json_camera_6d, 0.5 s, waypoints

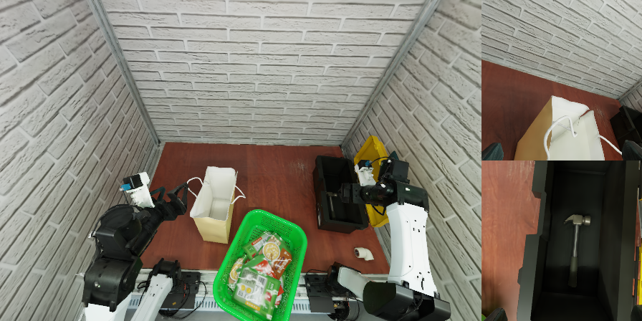R 419 122 724, 0 14 99, 100 5 -1, 87. L -199 84 568, 27 -60 76, 88 -18 -45, 88. Camera 890, 2 -63 -78
{"right": {"position": [0.419, 0.122, 0.724], "rotation": [0.050, -0.990, 0.135, 0.999, 0.049, -0.011], "gripper": 0.087}, "left": {"position": [-0.199, 0.084, 0.568], "rotation": [-0.401, -0.782, -0.477, 0.877, -0.177, -0.447], "gripper": 0.088}}

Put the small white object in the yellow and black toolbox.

{"right": {"position": [0.424, 0.234, 0.667], "rotation": [-0.063, -0.996, 0.056, 0.996, -0.059, 0.064], "gripper": 0.088}, "left": {"position": [-0.199, 0.083, 0.568], "rotation": [-0.401, -0.782, -0.477, 0.877, -0.177, -0.447], "gripper": 0.088}}
